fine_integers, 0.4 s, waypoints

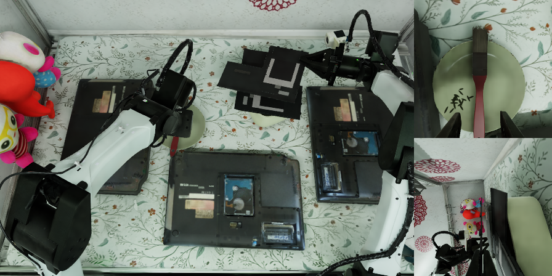R 565 -267 125, 35 93 -14, -10 -11 -99, 2. L 414 87 83, 40 -9 -91, -20 -98 1, 40. Camera 54 23 821, 39 -2 -92, -5 -100 0
56546,-26693,12527,-16815,3567,-2283,178,41433,8683,8341,30066,-2989,6351,4048

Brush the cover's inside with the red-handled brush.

56807,-26761,13250,-16907,3473,-2509,0,41440,8677,8345,30057,-2985,6379,4182
